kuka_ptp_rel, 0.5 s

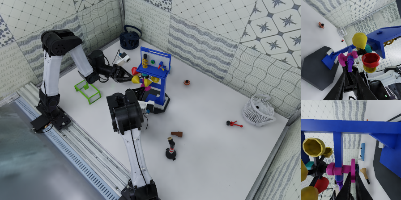R joints 59 130 53 75 54 90, 359 37 97, 99 10 -3, -3 -3 -100, 8. L joints -7 116 34 83 66 -64, 357 114 129, 32 -95 0, -41 -13 90, 23. Camera -112 -423 856, 46 40 -79, 66 -75 0

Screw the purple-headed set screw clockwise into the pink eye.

R: PTP_REL {A1 -0.11, A2 0.20, A3 0.15, A4 0.08, A5 -0.11, A6 0.00}
R: GRIP(0.0)
L: PTP_REL {A1 -1.08, A2 -0.30, A3 1.32, A4 -2.15, A5 -0.54, A6 0.93}
L: GRIP(23.0)
